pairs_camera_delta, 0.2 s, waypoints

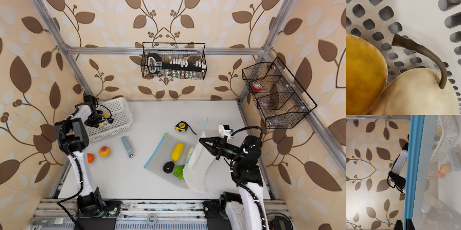R 122 107 643, -89 -32 31, 3 64 77, 3. L -519 45 1055, -24 36 90, -12 91 -39, 69. Camera 882, -1 -63 -78

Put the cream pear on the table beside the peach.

R: position x=+0 y=+0 z=+0 rotation rx=+0.0 ry=-0.1 rz=-0.1 grip=-3 | L: position x=+0 y=-2 z=-1 rotation rx=+0.1 ry=+0.0 rz=+0.0 grip=-5
